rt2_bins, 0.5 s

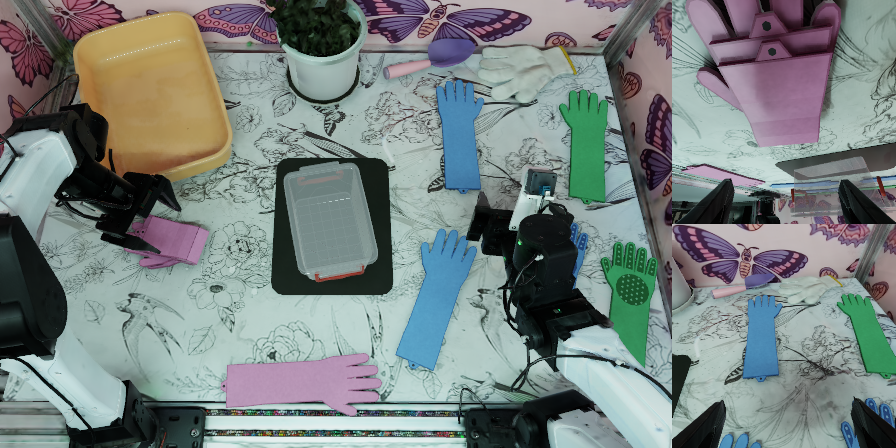R 336 -276 143, 90 -11 -42, -11 -99 3, 91. L 313 286 84, -12 -44 -89, 94 -34 5, 77. Camera 5 5 864, 38 0 -93, 0 -100 1

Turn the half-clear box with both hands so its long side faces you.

0 100 168 127 131 144 141 0 121 109 132 138 116 94 45
